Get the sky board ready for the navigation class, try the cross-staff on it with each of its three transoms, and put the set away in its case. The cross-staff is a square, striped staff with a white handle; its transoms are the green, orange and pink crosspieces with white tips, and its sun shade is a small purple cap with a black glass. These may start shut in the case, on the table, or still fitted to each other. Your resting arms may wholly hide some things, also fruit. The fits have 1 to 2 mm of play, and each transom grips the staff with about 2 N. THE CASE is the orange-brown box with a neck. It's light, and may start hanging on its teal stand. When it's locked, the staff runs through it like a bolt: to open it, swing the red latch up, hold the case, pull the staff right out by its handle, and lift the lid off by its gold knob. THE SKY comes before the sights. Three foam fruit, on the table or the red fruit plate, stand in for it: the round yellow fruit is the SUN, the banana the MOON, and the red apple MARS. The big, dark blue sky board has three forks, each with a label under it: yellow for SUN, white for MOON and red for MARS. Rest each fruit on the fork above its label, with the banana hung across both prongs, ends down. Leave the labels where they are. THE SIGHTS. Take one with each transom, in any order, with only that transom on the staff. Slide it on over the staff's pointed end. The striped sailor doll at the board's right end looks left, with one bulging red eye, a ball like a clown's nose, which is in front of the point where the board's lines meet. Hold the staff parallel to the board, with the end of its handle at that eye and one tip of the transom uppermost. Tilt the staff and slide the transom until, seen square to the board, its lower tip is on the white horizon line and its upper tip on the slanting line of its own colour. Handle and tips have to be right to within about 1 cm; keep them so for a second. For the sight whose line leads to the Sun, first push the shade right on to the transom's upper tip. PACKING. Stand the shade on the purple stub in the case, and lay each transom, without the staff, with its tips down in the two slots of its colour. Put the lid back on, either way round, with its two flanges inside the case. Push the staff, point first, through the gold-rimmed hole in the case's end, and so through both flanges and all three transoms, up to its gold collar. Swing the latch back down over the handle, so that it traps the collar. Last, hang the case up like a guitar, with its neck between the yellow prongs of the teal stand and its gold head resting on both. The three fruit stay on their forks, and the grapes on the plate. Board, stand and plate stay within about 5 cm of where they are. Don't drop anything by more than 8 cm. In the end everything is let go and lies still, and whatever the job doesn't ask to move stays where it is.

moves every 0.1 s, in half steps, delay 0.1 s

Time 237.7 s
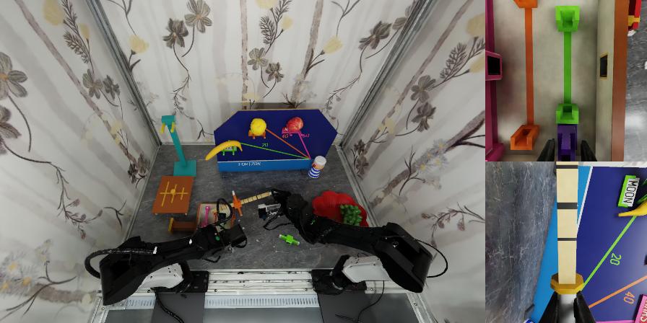C551 R537688364464539585477408532014 L483717318500594534600501498025

R504534460451526499490 L497444481
R508526466460522498490 L499434482
R504526465459522500490 L502416496509500499500
R503530462457522499490 L496414509515500500500
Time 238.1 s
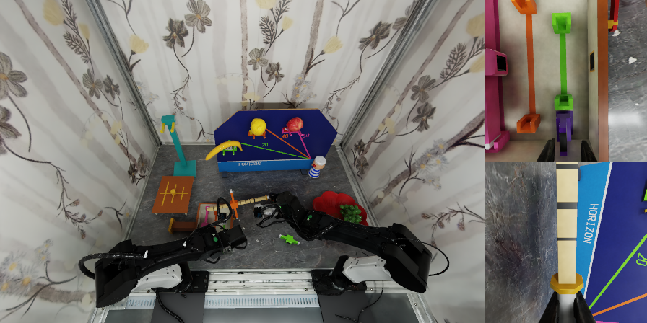C551 R536690359472557577484418555014 L484710316503594535600498495025

R502528468466516499490 L489434511514500504500
R500534463462518497490 L489456511512498503500
R498540458458518497490 L489478506508498506500
R489540454452520500490 L491486505507498505500
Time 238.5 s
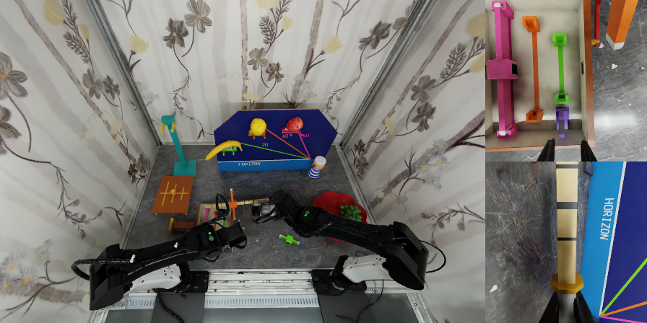C551 R535693355477568570492427568014 L484704316503593538600499495025

R488540452449520502490 L497484507507498503500
R490546446446522504490 L496484509507498503500
R492552442445520503490 L499484508506498500500
R491556438445520503490 L504468528519502497500
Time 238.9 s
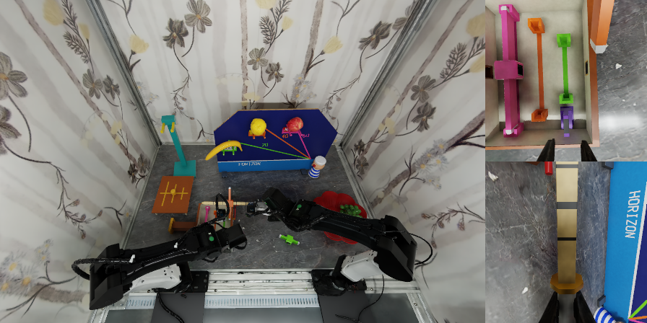C551 R531696351481580557504443582014 L483702317502592540600501494025

R491554440445518501490 L506458544528508496500
R496542448457514499490 L506462542526510496500
R495538450459512500490 L508472547529512497505
R495536450461512501490 L509482551530514495505
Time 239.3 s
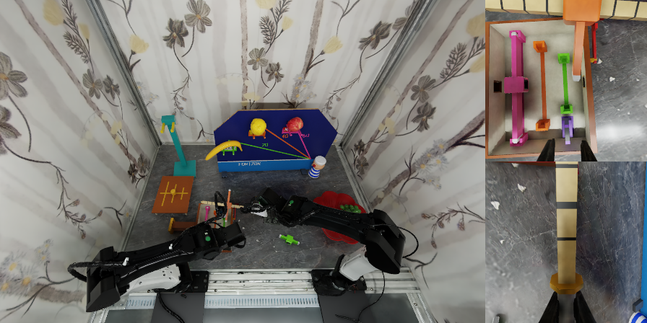C551 R530702346483589543514459590014 L483698321504587549600500491026

R492536453461510499490 L511488552530514495500
R497528462470506498490 L507502546527512498500
R502520468478502495490 L508508538524512499500
R505512474484498496490 L509512534520510500500
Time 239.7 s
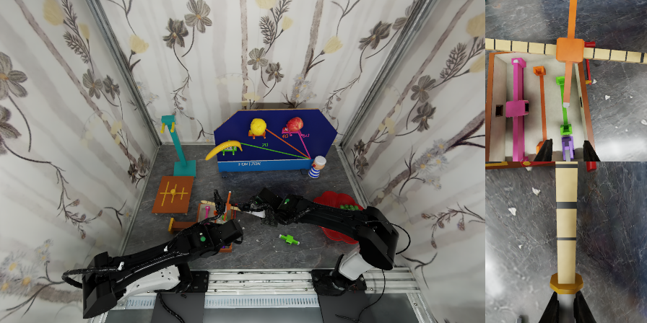C551 R528705343483593533520470593014 L484697327508580559599500486029

R505510478487498495490 L509508530519510497500
R506510481490496494490 L511506531518508494500
R506510481490496494490 L510506528518508494500
R505510483492496494490 L510508528517508496500
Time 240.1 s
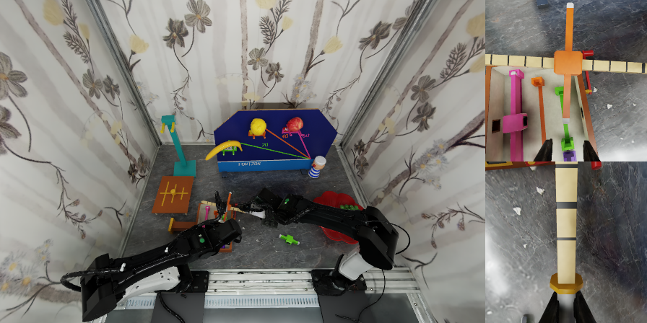C551 R528705342483594531520472594014 L484698330510576564599501483029

R504508486493496495490 L509504521514506497500
R501504492 L508500516510504496500
L508498512508502497500
L504500510506502496500
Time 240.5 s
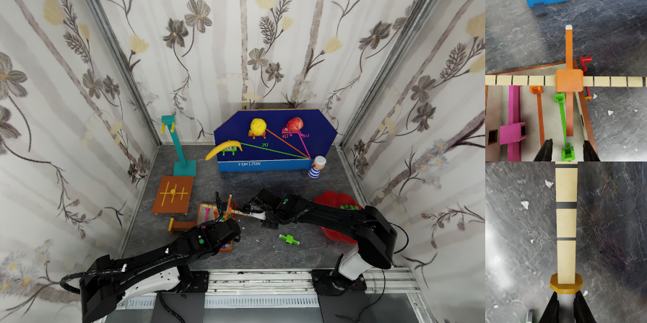C551 R529706340485595528519475595014 L485698332512573567598502481029

L503502508
L503504508
L502504505
L503502503
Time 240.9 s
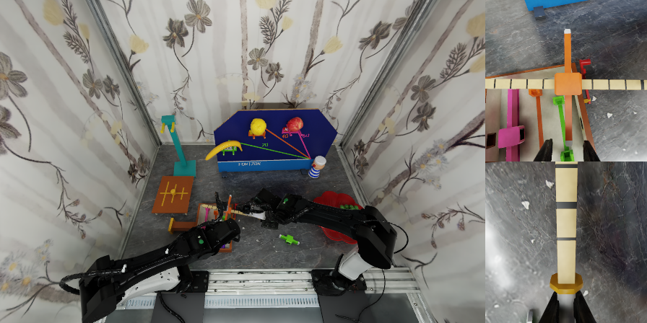C551 R529706340485595528519475595014 L485699333512572568598501481029

hold
hold
hold
hold
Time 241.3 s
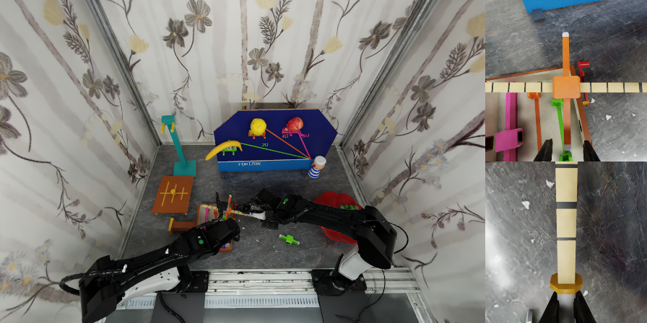C551 R529706340485595528518475595014 L485699333514572569598501480029

hold
L500510515499498502500
L503516529
L507522535498496504500
L513518525
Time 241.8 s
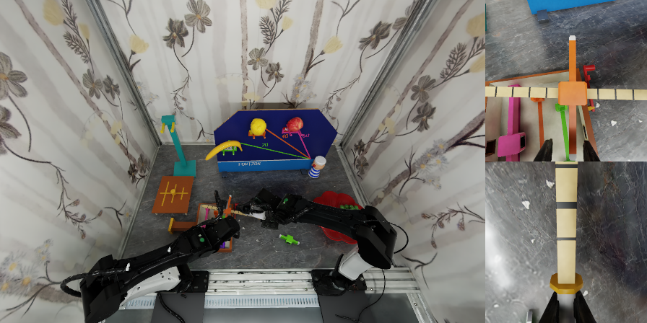C551 R529706340485595528518475595014 L484701337509572569599503484029

L518514519
L517512516498506495500
L516514513498504495500
L515518511497506497500
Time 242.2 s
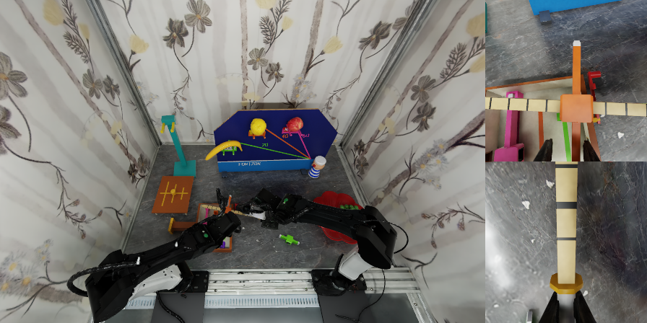C551 R529706340485595528518475595014 L484702340508571570599503485029

L516518509497506497500
L515516511497506497500
L515516511497504497500
L515512506497504497500
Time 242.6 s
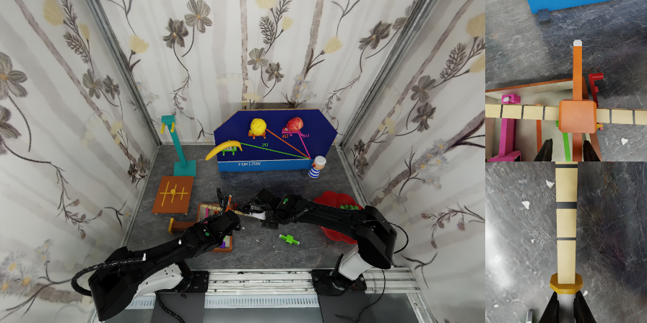C551 R529706340485595528518475595014 L485705342509571570599503484029

L514508502497504497500
L512506498497504497500
L510506498497504497500
L510506498494504498500
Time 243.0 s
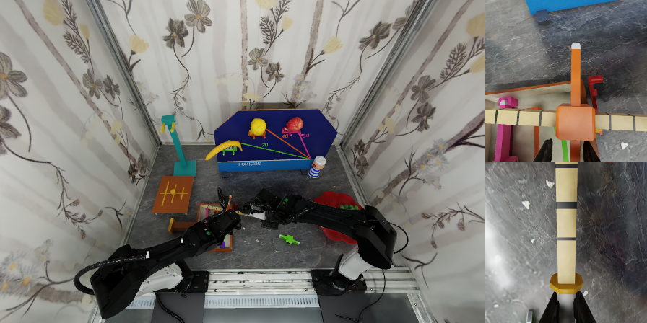C551 R529706340485595528518475595014 L485705343509571570599503484029

L510506496494504498500
L508504497
L507500499
L504498500
